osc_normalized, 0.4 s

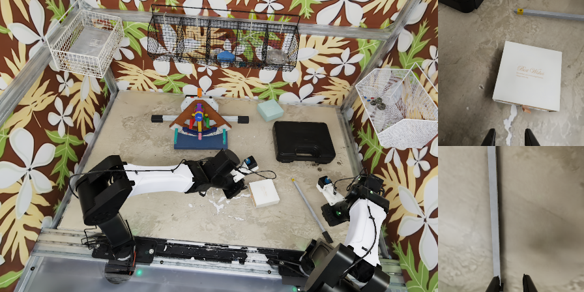R 158 -368 69, 24 5 -97, 40 -91 5, 21. L 229 -73 98, 28 -64 -71, -88 -46 7, 27. Camera -158 2 876, 57 2 -82, 8 -100 3

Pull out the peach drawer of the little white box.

[-0.003, -0.005, -0.002, 0.000, -0.002, -0.004, 0.57, -0.052, -0.069, -0.030, 0.108, 0.003, -0.122, 0.41]
